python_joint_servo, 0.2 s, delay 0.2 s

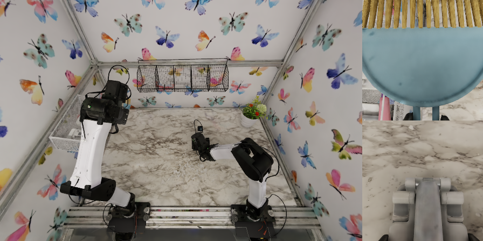R joints 42 112 56 11 29 23, 396 -63 45, 79 5 -61, 8 -100 2, 63. L joints -11 85 121 -92 -31 4, 290 337 400, 58 43 -70, 8 -88 -47, 23. Camera -148 28 881, 65 3 -76, 3 -100 -2
right.servo_j([0.726, 1.952, 0.976, 0.193, 0.502, 0.406])
right.gripper.move(0.063)
left.servo_j([-0.183, 1.485, 2.120, -1.597, -0.541, 0.066])
left.gripper.move(0.023)

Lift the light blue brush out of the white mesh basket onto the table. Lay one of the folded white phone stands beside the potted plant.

right.servo_j([0.562, 1.790, 0.824, 0.274, 0.392, 0.295])
right.gripper.move(0.022)
left.servo_j([-0.257, 1.519, 1.931, -1.498, -0.519, -0.102])
left.gripper.move(0.000)
